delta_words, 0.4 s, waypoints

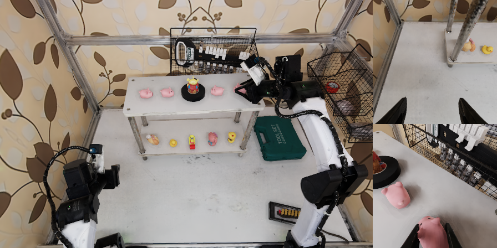R 188 511 594, -62 49 61, 70 0 71, 30. L -288 666 360, -1 59 81, 100 0 1, 65. Camera 882, -1 77 64, 100 2 0

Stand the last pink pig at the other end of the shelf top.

R left 3 up 7 tipaway 2 ccw 1 tipleft 1 close 2 L right 0 tipaway 0 close 1
